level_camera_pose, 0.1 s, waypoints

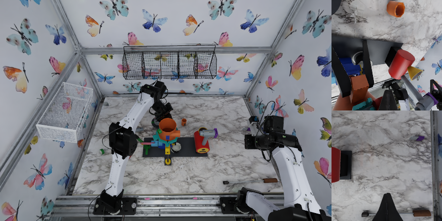R 404 690 363, 0 88 48, 100 0 1, 0. L 32 692 494, 57 81 -10, 79 -51 34, 0. Camera 881, 0 77 63, 100 0 0
R601672341500588548600500501000 L508673374557581490579449534000

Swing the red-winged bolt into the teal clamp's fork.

R601672341499588548600500501000 L508673374557582490579450535000
